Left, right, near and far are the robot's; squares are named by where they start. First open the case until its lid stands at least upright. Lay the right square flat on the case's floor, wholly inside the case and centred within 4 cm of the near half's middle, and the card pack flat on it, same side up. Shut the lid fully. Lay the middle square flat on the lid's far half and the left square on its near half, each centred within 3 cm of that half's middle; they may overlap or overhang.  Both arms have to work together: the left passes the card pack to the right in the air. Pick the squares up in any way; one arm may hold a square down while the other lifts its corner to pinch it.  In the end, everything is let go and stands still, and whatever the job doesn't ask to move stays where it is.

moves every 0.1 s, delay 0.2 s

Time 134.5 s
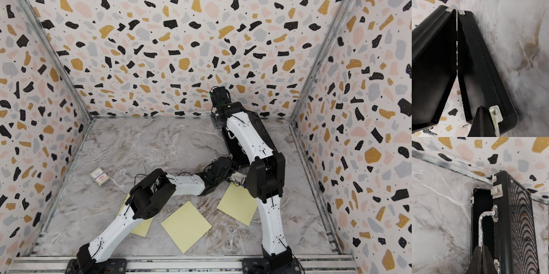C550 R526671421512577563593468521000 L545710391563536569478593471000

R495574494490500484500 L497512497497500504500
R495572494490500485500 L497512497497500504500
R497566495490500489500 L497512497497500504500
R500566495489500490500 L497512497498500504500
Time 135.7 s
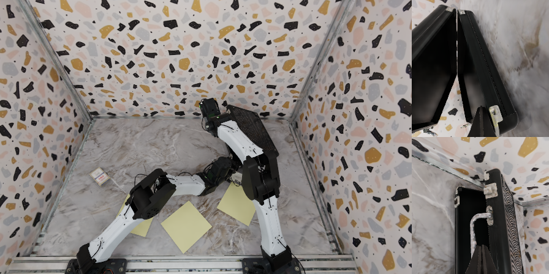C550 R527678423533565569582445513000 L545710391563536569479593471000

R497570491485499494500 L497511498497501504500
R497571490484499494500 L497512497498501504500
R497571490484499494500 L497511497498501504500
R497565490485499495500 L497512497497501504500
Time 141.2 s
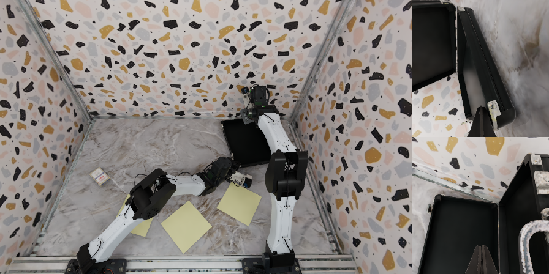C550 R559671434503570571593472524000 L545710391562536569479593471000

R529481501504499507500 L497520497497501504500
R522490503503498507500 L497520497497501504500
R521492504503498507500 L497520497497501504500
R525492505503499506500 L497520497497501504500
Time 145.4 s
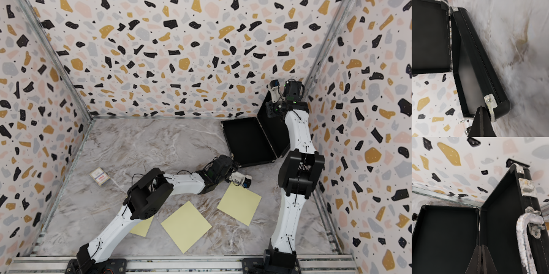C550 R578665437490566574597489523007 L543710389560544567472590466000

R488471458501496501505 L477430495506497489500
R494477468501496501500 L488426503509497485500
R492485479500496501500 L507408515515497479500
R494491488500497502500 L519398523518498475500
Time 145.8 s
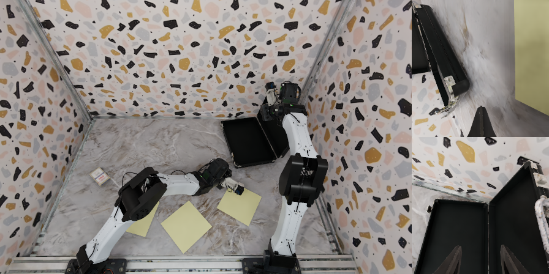C550 R573661428489567574596488525044 L532717380552561560459579456000

R494496490499497502500 L520401523518498475500
R494496490498497502500 L520402523518498475500
R493495490499498502500 L520402523518498475500
R494495490 L520405523518498476500
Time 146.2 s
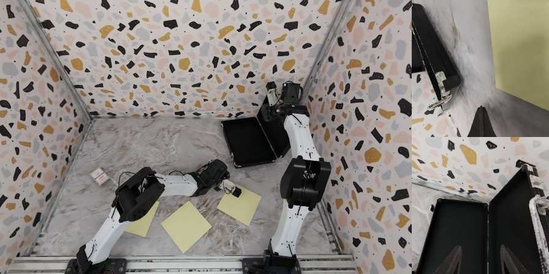C550 R572659426489566575596488526044 L531717379551562560458579455000

R495495491 L518416521516499478500
R496495491499498501500 L512430518514498481500
R500497478498496500500 L494450511511493481500
R503500466496495500500 L478468504508488480500
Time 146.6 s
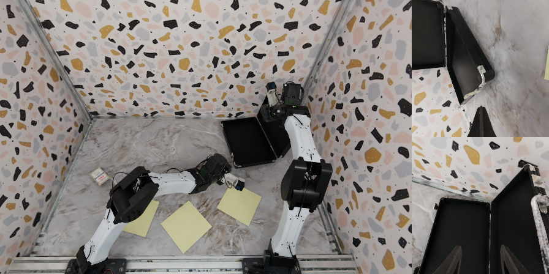C550 R571658425487566574596489527044 L534702382557551564467586461000

R505501468496495499500 L477482501506488483500
R506497467497494499500 L472486501506486482500
R503499465497493499500 L468482503507483479500
R501506469496493499500 L472481502506485481500
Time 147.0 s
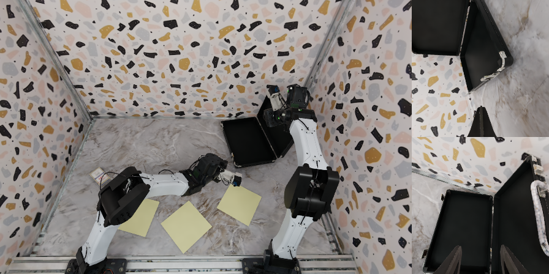C550 R573656416484567572595490531044 L528696382556542572481590462000

R499506466496493499500 L470476504507484479500
R497506464496491499500 L467474504508483477500
R497509469495493499500 L470479503507485480500
R495509467495492499500 L467480502507484480500
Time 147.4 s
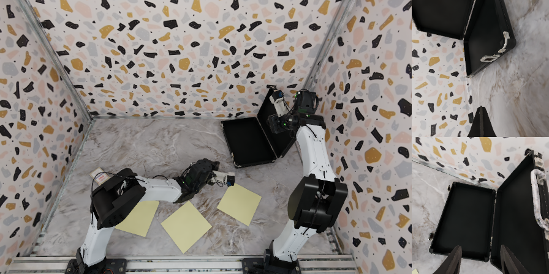C550 R573655405480569570592489537044 L518695380549536580496592461000

R491511464495491499500 L464479502507482478500
R491514469495493499500 L468481501507485481500
R489513467495493499500 L468481501507484480500
R486514467495492499500 L467481501507482478500
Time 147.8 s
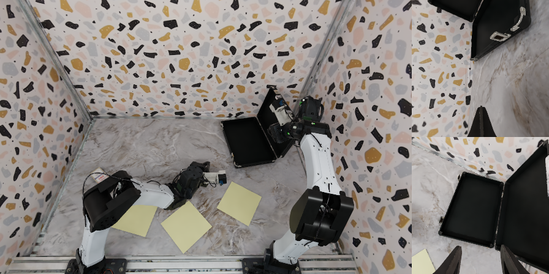C550 R572656394476571566589489544044 L507694379540529587513592463000

R488515472495493500500 L471484500507485481500
R484516470495493500500 L468484500507484480500
R481518469495492500500 L465485499507482479500
R483518474495493500500 L469486499506485482500
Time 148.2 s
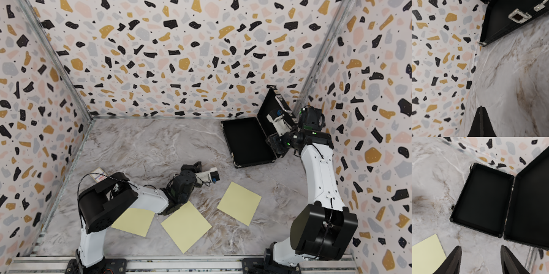C550 R569658384473573563586489549044 L498693379530523593530590468000

R479518474495493500500 L466486499506483481500
R475519474495492500500 L462487498506482479500
R477519477495493500500 L466489498506485482500
R477518476496493500500 L463491498506483481500
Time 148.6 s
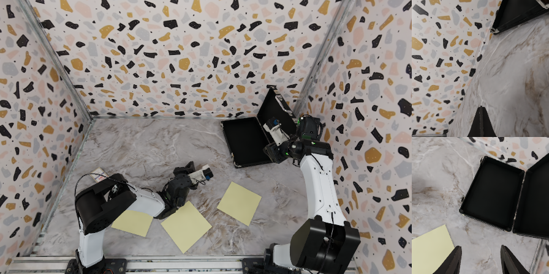C550 R565662375470575559583490554044 L489692378518518597545586475000

R476520475496493499500 L460492497506482480500
R479519479495494499500 L465493497506485482500
R478518478496494499500 L461493496506484482540
R478519477496495499500 L458494496506482481540
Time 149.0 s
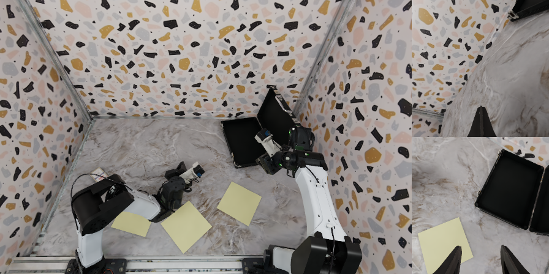C550 R557667366466576555579492561044 L478692377505515599558580485000

R482520479495496498500 L464494496505485483540
R482519479495496498500 L461496496505484482540
R481520478495497498500 L458498495505483481537
R484521479494498498500 L463501495504485484518
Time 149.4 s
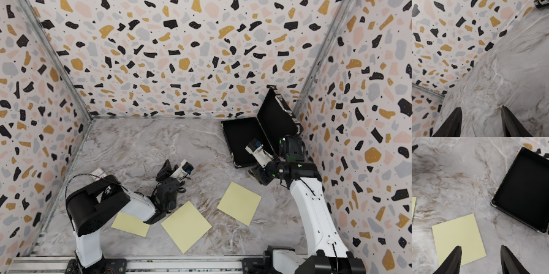C550 R550670358462577551574492567044 L468692377491514599570572496057

R483520478495497498500 L460503494504484484500
R483519478495498498500 L457505494504483484500
R485520481495498498500 L462506493503485486500
R484520480495498498500 L459507494503485486500
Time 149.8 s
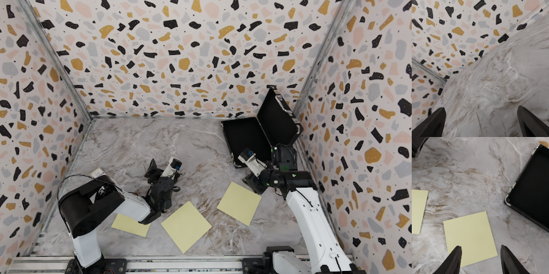C550 R543675351459579546569493572044 L457691376479514597579561509084

R484520480495498497500 L458509493503484485500
R485520481495499497500 L461509493502486487500
R485522482495499497500 L459510493502485487500
R486526484495499497500 L458512492502485486500
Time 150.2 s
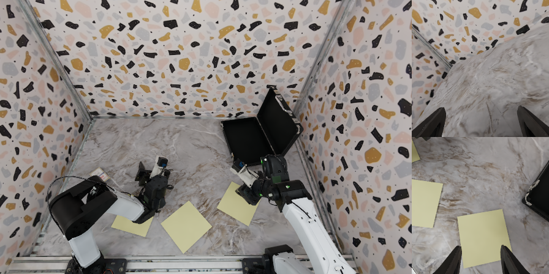C550 R537679342457580541564495577044 L444692375466516593584549522084

R488525486495499497500 L461513492501486488500
R490529488496498497500 L458514492501485488500
R491530491497498498500 L457515491501485487500
R491530493497498498500 L460515491501486488500
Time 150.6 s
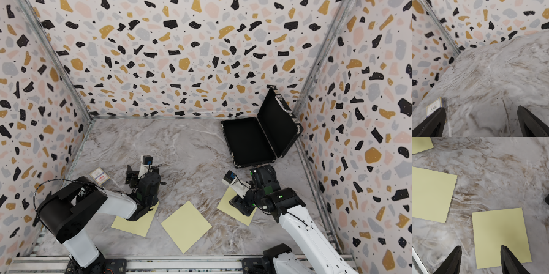C550 R531686335456583534559498581044 L432694374455520587586538535084

R493533496497497498500 L460516491501485487500
R493536499498496498500 L460517492501485486500
R495532501498497498500 L467516493500488488500
R495530501498496498500 L466516494500488487500
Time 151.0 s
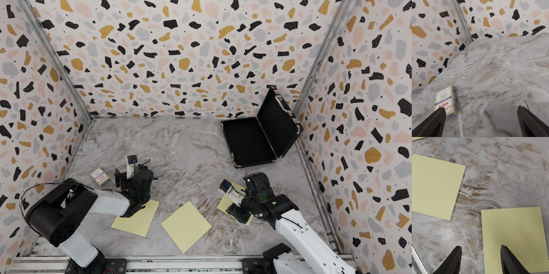C550 R529695331455584530555500583044 L419696373444526579582526550084

R495525504500495499500 L468516494500488487500
R496522504500495499500 L473515496500489488500
R497518502500496499500 L477513497501490489500
R497511503500497500500 L482510500501492489500
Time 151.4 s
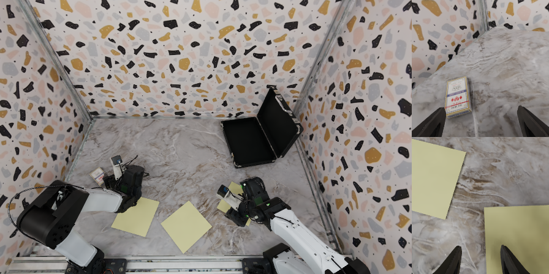C550 R529705331456586526553501585044 L406700370436533569576517563084

R497510502 L482509500502492490500
R498510500 L484507501502494492500
R499511499 L488507501502495493500
R499509499 L494505501501497495500
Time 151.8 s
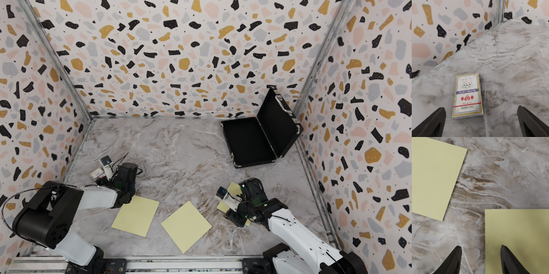C550 R528707332455585526551500586044 L399702369432540562570509571084

R499508499498498499500 L495503502502498496500
R499507499498499499500 L495502503502498497500
R500507498497499499500 L493503503502497497500
R500507498497499499500 L492503502501497496500
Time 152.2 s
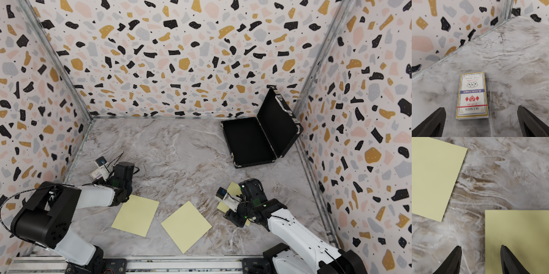C550 R528708332455585526550500587044 L396704368432543559567506574084

R500506498 L493503503501497496500
R500504499 L496503503501498497500
L499502503
L501502503
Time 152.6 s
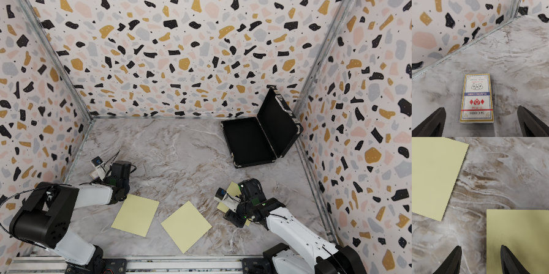C550 R527709331455586524549501587044 L393704368431545556564504577084

L501502503
L500501503
L500501504
L500501504
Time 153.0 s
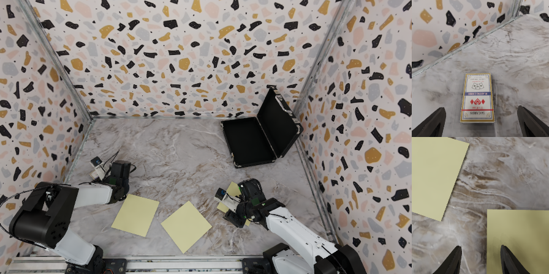C550 R527709331455586524549502587044 L393705368431546556564503577084

L500501503
L500502502
L500503501
L500504500
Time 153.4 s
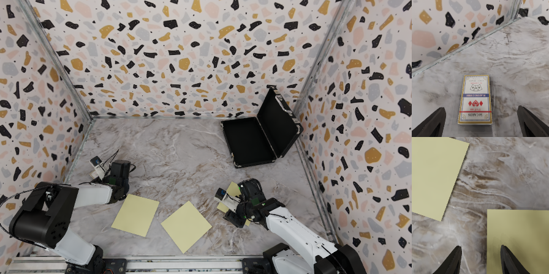C550 R527710331455586524549502587044 L393704369431545557564501577084

L500503499
hold
hold
hold
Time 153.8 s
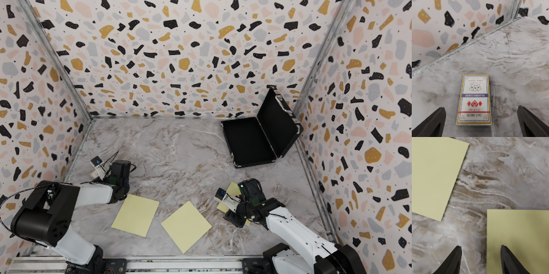C550 R527710331455586524549502587044 L393705369431545557564501577084

R502504502 L494503498
R504508503 L489506497
R506515505500501500500 L488514496
R505519507 L493522496
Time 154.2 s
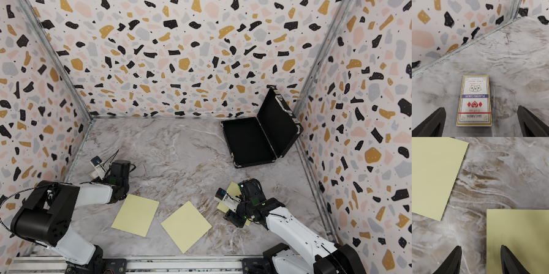C550 R528710332455586524549502587044 L392705369431545557564501577084

R503518507 L499526498
R500514507503500501500 L501525500
R497509507504499501500 L501521501
R496507506504499501500 L500518501503500500500
